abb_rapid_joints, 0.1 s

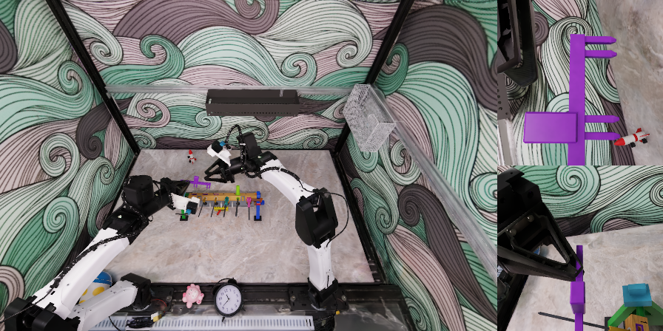R joints 32 116 102 -25 -65 -20, 344 87 285, -19 95 -26, 96 12 -26, 32. L joints -16 57 44 -9 15 98, 319 163 268, 79 -50 -35, -28 22 -93, 8. Camera -134 -53 896, 65 -1 -76, 0 -100 1
T_ROB_R: MoveAbsJ [31.7,115.5,102.3,-25.1,-65.1,-19.5], vmax, fine, tool0;
T_ROB_R: g_MoveTo 32.4;
T_ROB_L: MoveAbsJ [-16.1,56.7,43.6,-8.6,14.7,97.8], vmax, fine, tool0;
T_ROB_L: g_MoveTo 7.8;

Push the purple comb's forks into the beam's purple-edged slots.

T_ROB_R: MoveAbsJ [34.1,115.8,100.7,-19.0,-62.7,-16.0], vmax, fine, tool0;
T_ROB_R: g_MoveTo 33.7;
T_ROB_L: g_MoveTo 0.0;
